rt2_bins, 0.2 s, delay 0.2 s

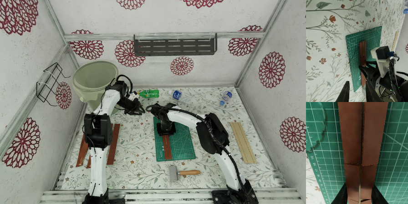R 349 -23 18, 0 0 -100, 0 -100 0, 36. L 455 110 120, -6 -69 -72, -8 -72 69, 25. Camera -104 68 878, 64 -3 -77, -7 -100 -2

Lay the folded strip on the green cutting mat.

0 128 127 127 127 129 128 163 128 128 128 128 128 128 196
